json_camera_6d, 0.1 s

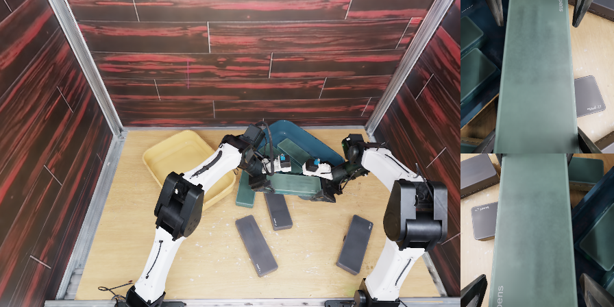R 281 114 920, -63 44 64, 10 -77 63, 94. L 143 98 922, 64 53 56, -9 77 -63, 68. Camera 896, 0 -63 -78
{"right": {"position": [0.281, 0.114, 0.920], "rotation": [-0.767, -0.461, -0.446, 0.099, -0.772, 0.628], "gripper": 0.094}, "left": {"position": [0.143, 0.098, 0.922], "rotation": [0.767, -0.350, -0.538, -0.087, 0.774, -0.627], "gripper": 0.068}}

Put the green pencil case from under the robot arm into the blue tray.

{"right": {"position": [0.281, 0.114, 0.920], "rotation": [-0.767, -0.461, -0.447, 0.097, -0.771, 0.629], "gripper": 0.091}, "left": {"position": [0.143, 0.098, 0.922], "rotation": [0.767, -0.350, -0.538, -0.087, 0.774, -0.627], "gripper": 0.056}}
